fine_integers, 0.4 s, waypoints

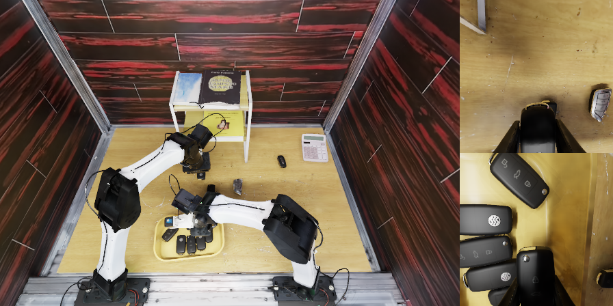R 201 55 58, 19 22 -96, 98 7 21, 33. L 408 52 110, 27 -11 -96, 5 -99 13, 34. Camera -121 -53 891, 62 -1 -79, -1 -100 1
20149,5535,5758,-20857,-22845,-4613,3316,40799,5219,11001,29939,1041,4008,3362

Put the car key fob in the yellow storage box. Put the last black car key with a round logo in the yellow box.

20132,6681,4614,-20390,-22963,-5046,2042,40693,5316,10691,30016,979,3851,2032
